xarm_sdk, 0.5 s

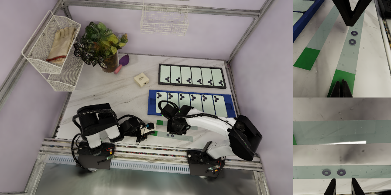R 122 -127 42, -2 -1 -100, -7 -100 1, 20. L 117 -3 14, 16 -86 -49, -98 -18 -1, 3. Camera -158 34 919, 49 1 -87, 7 -100 2
right.set_servo_cartesian([122.4, -126.6, 41.8, 179.6, 1.0, -4.2])
right.set_gripper_position(188)
left.set_servo_cartesian([117.5, -2.8, 13.7, -179.1, -60.6, -80.7])
left.set_gripper_position(24)

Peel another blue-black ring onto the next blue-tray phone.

right.set_servo_cartesian([113.8, -122.4, 28.6, 180.4, 0.2, -4.8])
right.set_gripper_position(178)
left.set_servo_cartesian([116.6, -0.2, 9.0, -180.3, -59.0, -79.6])
left.set_gripper_position(34)
